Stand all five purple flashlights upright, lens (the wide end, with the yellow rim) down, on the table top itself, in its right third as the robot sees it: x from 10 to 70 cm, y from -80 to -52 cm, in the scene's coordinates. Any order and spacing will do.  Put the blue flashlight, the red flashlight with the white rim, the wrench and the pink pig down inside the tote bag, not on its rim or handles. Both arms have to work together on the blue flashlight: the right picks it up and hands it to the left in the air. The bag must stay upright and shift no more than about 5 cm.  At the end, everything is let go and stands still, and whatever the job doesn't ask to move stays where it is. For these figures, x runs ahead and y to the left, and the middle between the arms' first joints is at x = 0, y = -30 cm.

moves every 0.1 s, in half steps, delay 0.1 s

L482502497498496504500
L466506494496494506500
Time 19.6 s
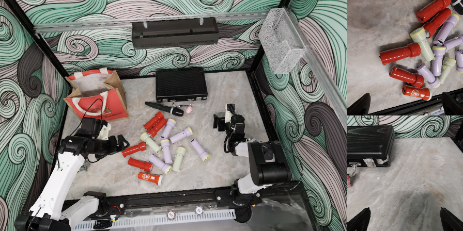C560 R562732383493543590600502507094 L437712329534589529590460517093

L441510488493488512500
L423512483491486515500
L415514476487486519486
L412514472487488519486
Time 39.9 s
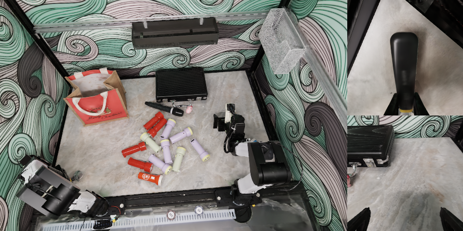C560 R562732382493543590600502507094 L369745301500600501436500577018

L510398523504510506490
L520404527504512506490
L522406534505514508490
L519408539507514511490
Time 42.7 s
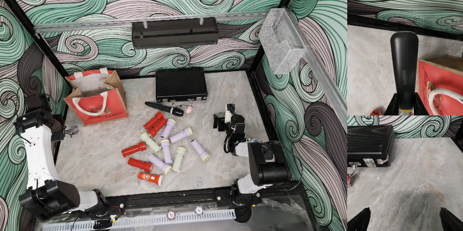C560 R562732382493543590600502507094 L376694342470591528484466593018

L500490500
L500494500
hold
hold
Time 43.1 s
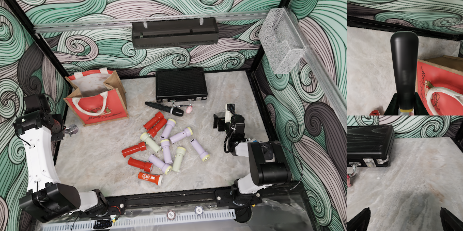C560 R562732382493543590600502507094 L376692342469590530485464592018

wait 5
L500504498
hold
hold
L503494512500504502490
L504486526502508506490
L508470551505514510490
L507456569507518517490
L507452579509520519490
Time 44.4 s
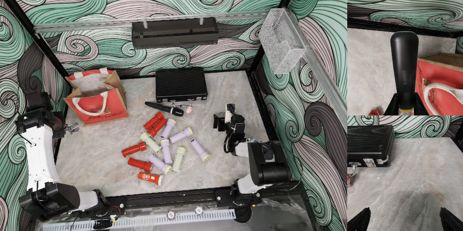C560 R562732382493543590600502507094 L378690346467588533491462592018

L506452581509520521490
L504454581508520523490
L504456584508520523490
L504458586506520523490
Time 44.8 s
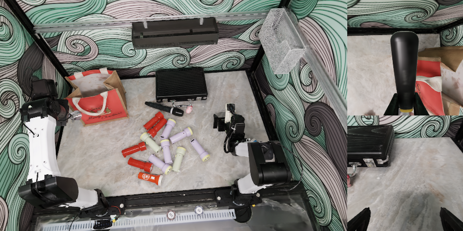C560 R562732382493543590600502507094 L381683358464583542506458590018

L504458588506520523490
L506460589504522524490
L508464589504522524490
L508470591500522524490
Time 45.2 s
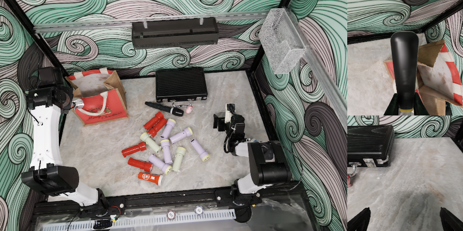C560 R562732382493543590600502507094 L383676371461578549521456587018

L508476593498522524490
L510488593494522524490
L512500589488524523490
L516520581478524525490
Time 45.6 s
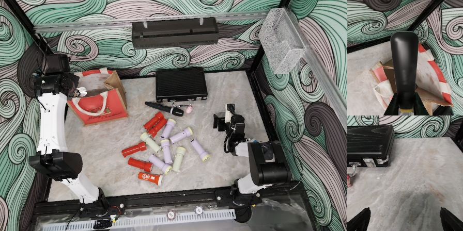C560 R562732382493543590600502507094 L385672387459573554536459583018

L517536573472524526490
L518562551462524525490
L520582531454524525490
L517592511450522523490
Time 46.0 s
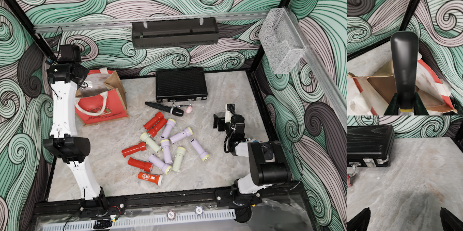C560 R562732382493543590600502507094 L389677400458574553551472581018

L514594501450522523490
L505594490448520522490
L497594488448518522490
L480598493452512521490
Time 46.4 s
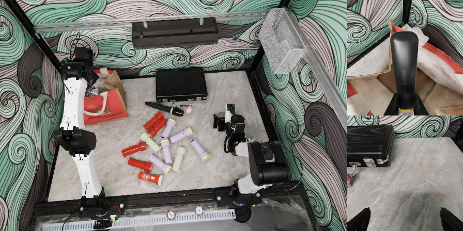C560 R562732382493543590600502507094 L393689401456580540562495578018

L468598496457508519490
L458594499465500516490
L454590503471494514490
L466594500477486506490
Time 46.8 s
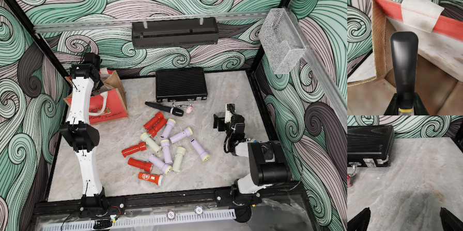C560 R562732382493543590600502507094 L391703402452583528566514574018

L478598496486480499490
L498596496493480485490
L514598503500480474490
L521586512509482461490
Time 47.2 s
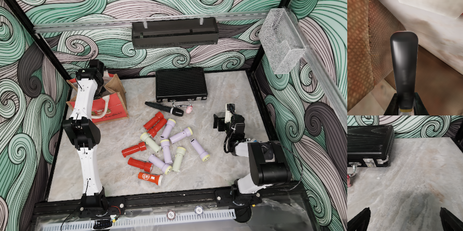C560 R562732382493543590600502507094 L389717401451586517562520576018

L527582516511484451490
L531578512510486445490
L535566512510486441490
L543566511506490440490
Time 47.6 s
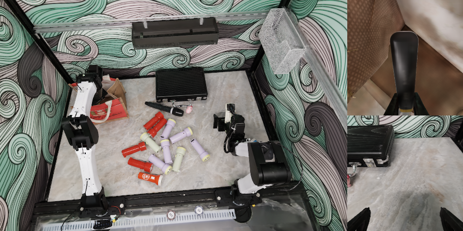C560 R562732382493543590600502507094 L391730402467593516560507580018

L548568507502494444490
L546564505499498452490
L546566501495500460490
L542566497492502467490
